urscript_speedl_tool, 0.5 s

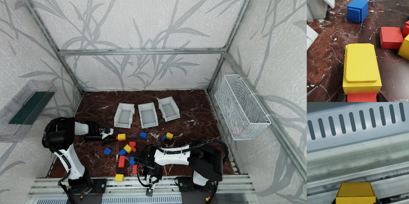R -16 856 126, -9 93 -37, -98 -2 18, 31. L -262 867 387, 91 40 11, 12 0 -99, 31. Camera 886, -1 78 63, 100 1 0

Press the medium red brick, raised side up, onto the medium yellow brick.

speedl(in_tool([0.000, 0.000, -0.001, 0.00, 0.00, 0.00]), a=5) # right
rq_move(255) # right
speedl(in_tool([0.000, 0.000, 0.000, 0.00, 0.00, 0.00]), a=5) # left
rq_move(255) # left
